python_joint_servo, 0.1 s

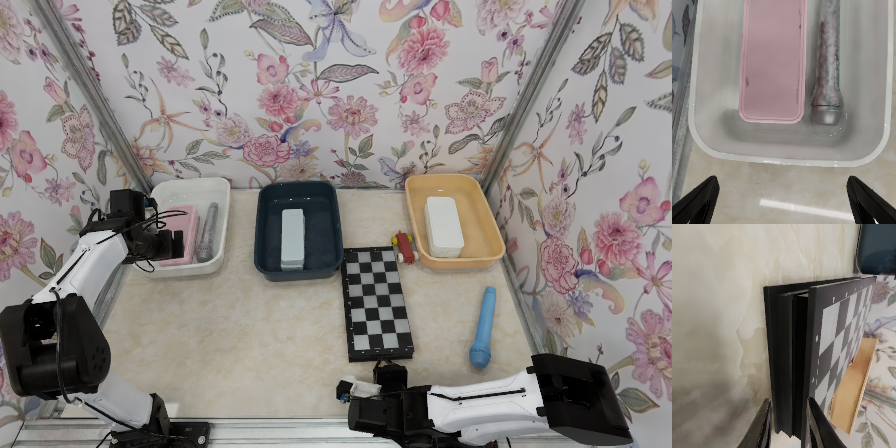R joints 84 59 12 -27 53 -18, 144 -175 40, 81 8 -59, 59 3 81, 25. L joints 9 93 74 -42 0 0, 395 369 151, 47 8 -88, 16 -99 0, 92. Camera -138 -58 888, 64 -1 -77, -1 -100 1
right.servo_j([1.472, 1.036, 0.208, -0.467, 0.919, -0.306])
right.gripper.move(0.025)
left.servo_j([0.158, 1.624, 1.284, -0.728, 0.007, -0.003])
left.gripper.move(0.092)

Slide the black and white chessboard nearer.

right.servo_j([1.377, 0.980, 0.173, -0.387, 0.947, -0.474])
right.gripper.move(0.026)
left.gripper.move(0.094)
